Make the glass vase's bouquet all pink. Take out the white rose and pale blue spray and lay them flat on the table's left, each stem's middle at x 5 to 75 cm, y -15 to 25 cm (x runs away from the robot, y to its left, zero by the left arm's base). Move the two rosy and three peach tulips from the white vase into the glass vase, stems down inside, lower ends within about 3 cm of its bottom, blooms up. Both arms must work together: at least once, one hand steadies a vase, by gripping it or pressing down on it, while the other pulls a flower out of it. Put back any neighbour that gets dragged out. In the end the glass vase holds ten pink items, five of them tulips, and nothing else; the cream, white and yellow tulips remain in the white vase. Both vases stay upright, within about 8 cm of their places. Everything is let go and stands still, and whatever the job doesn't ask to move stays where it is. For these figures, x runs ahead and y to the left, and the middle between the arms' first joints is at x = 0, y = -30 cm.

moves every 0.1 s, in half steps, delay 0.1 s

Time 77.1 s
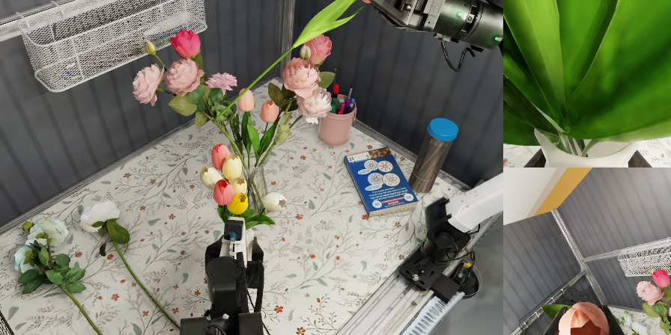C546 R535572405404477517504549587025 L493695385509523597600500491059

R453562535500528477490
R472552525501518482490
R483542518502512484490
R480540511502508484490
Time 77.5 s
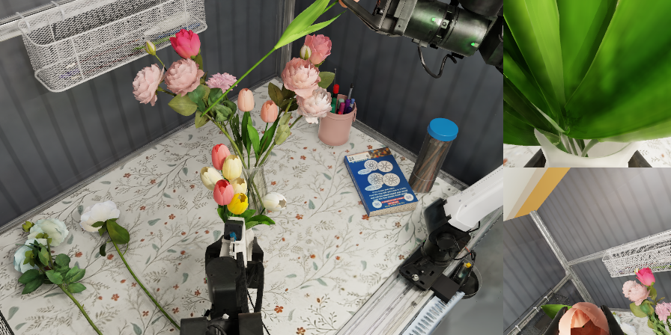C546 R529575408406481528516551585025 L493695385509523597600500491059

R479540509502506484490
R482538505502504486490
R484536504502502486490
R487530501501500490490
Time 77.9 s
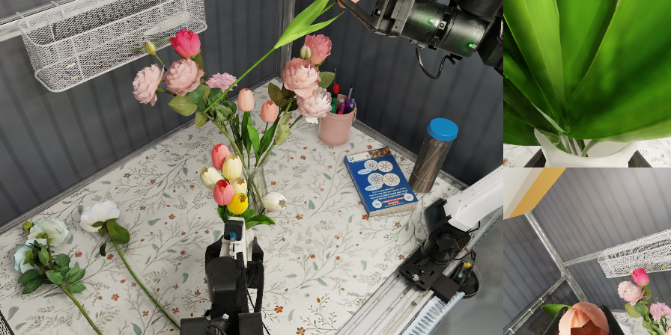C546 R529577409406483531519550585025 L493695385509523597600500491059

R492518500500500492490
R496512499
R498506499
hold
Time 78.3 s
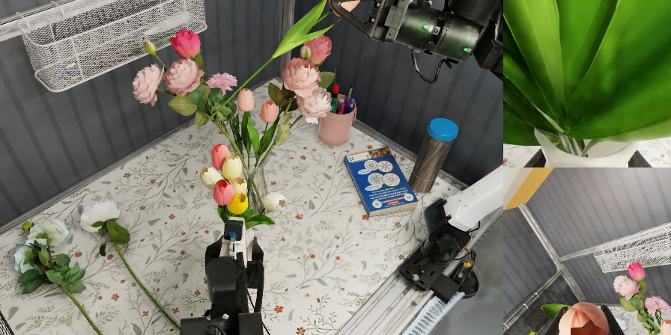C546 R528580409406486531521549585025 L493695385509523597600500491059

hold
hold
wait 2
R498512508511508489506
R498528514521516477500
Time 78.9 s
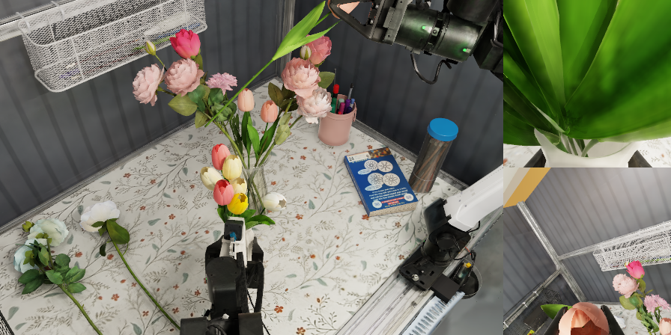C546 R527580409406487531522548585025 L493695385509523597600500491059

R495544519533520464500
R494554521540522455500
R490564520539520451500
R486572515535516448500
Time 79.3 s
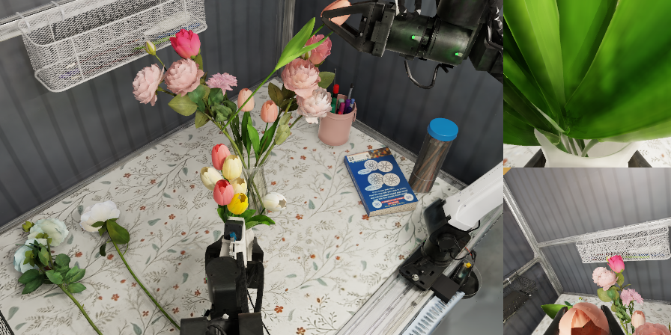C546 R525587411407499538536531588025 L493695385509523597600500491059

R478568511525512455500
R471560507516510465500
R468558504508508473500
R466558503502508480500
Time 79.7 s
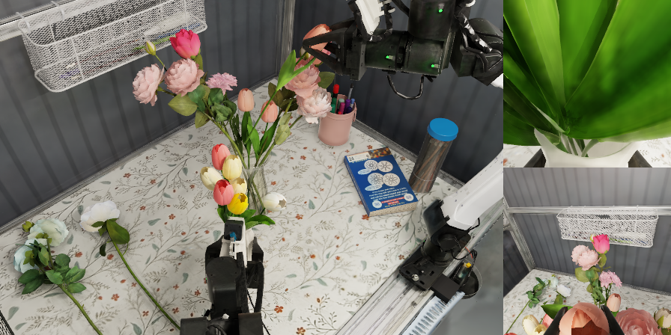C546 R519599412411516543545510589025 L493695385509523597600500491059

R474556505499510483500
R472566505497510482500
R466572503493512481500
R462576504490514483500
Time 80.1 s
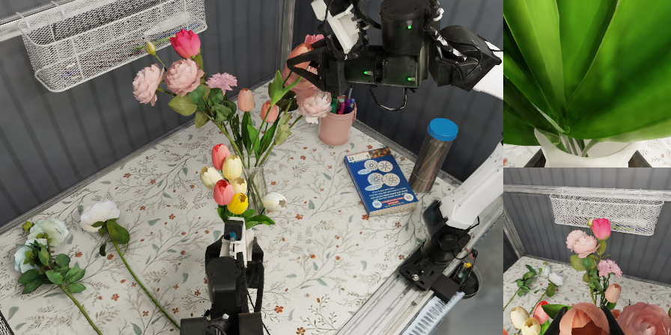C546 R514607412414525546548504588025 L493695385509523597600500491059

R461574506491518489500
R460574510491522493500
R462576516490526497500
R465572521491530504500
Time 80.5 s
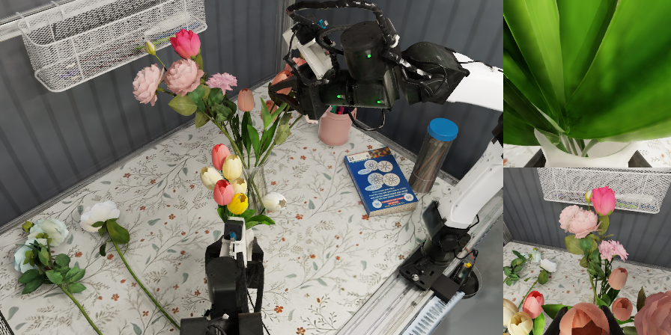C546 R508621411421535550554501584025 L493695385509523597600500491059

R472574525490532506500
R476574527489534509500
R482572528490536512500
R486572529490536514500
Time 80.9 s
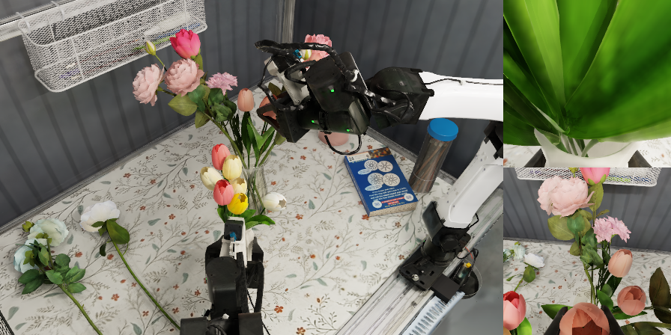C546 R504633414428539558563501578025 L493695385509523597600500491059

R494566523492532512500
R498558514493526510500
R502532509495518509519
R502514507497512510519
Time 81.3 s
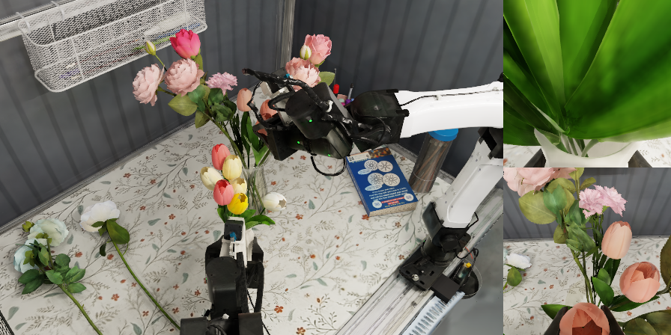C546 R502646416436541565573504568025 L493695385509523597600500491059

R502502507500510508512
R500500506500508508500
R501500504498506506500
R501502504499506504500
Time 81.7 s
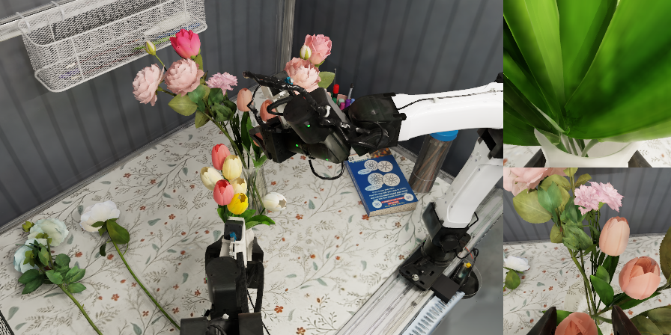C546 R502648417438540567575505566043 L493695385509523597600500491059

R501502504499506504500
R501502504
R499504502
R500506500
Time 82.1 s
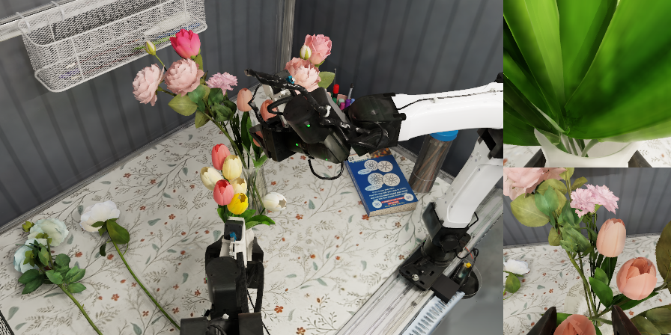C546 R503647417439539568576508564043 L493695385509523597600500491059

R500504500
hold
hold
hold
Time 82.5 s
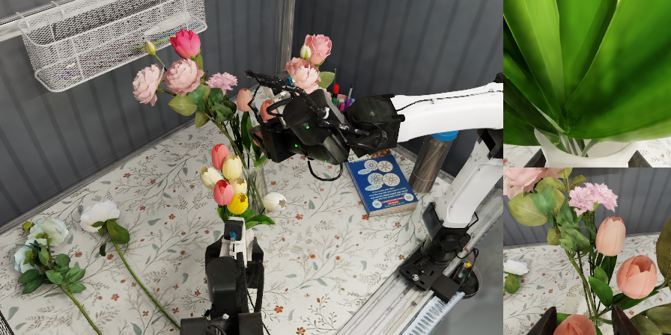C546 R503648417439539569577508564043 L493695385509523597600500491059

R520504481496498491500
R539510463493496481500
R541502428467482470506
R534484408441472465506
R502470411414470466511
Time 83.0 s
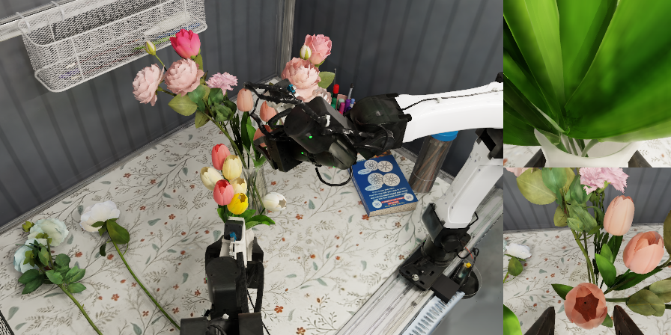C546 R505648410439548562574507567047 L493695385509523597600500491059

R482490416395470460508
R470514436397474459505
R472522451403480461500
R481516457428484474500
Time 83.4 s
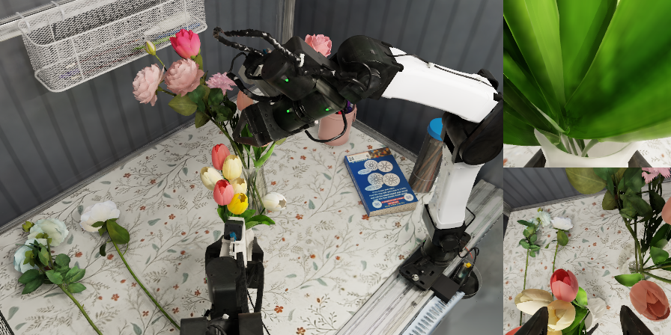C546 R495638401437573528567532567057 L493695385509523597600500491059

R485498465447486487500
R508500471467490491500
R516496480479492492500
R522504489488494492500
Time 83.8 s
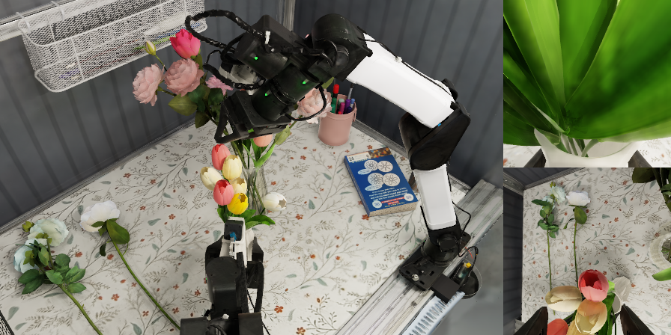C546 R489638398440580508566544561057 L493695385509523597600500491059

R516504494491496493500
R515506498493498494500
R515502500493498496500
R510500501
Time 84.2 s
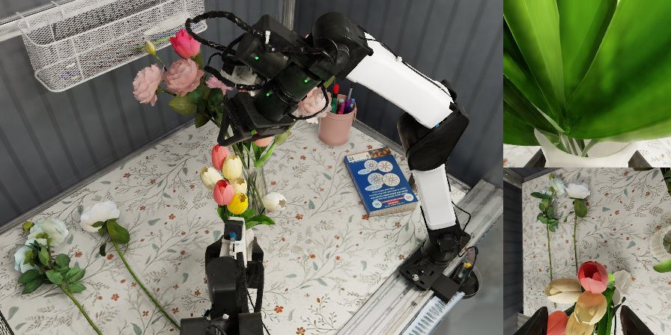C546 R490638397441581505566544560057 L493695385509523597600500491059

R508498500
R505496497
R504494499
R502494499
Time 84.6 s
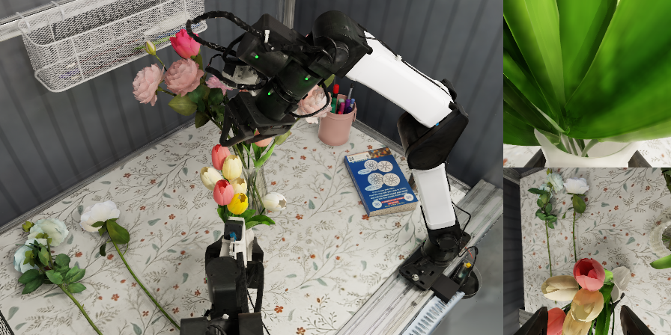C546 R491639397443582502567545559057 L493695385509523597600500491059

R502494501
R502494501
R502494501
R502494501
R502494501
R502494501
hold
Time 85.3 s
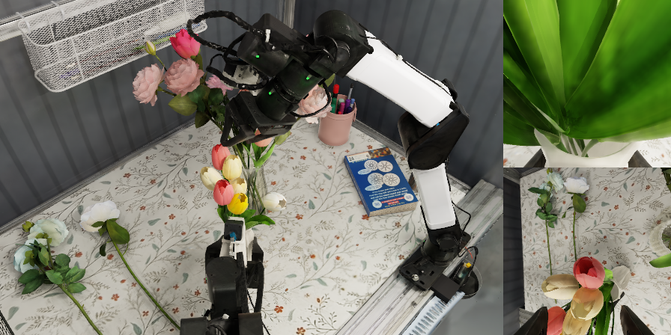C546 R491639397443582502567545559057 L493695385509523597600500491059

hold
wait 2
R482508503495490503500
R469514506488480505500
R459524513486480506500
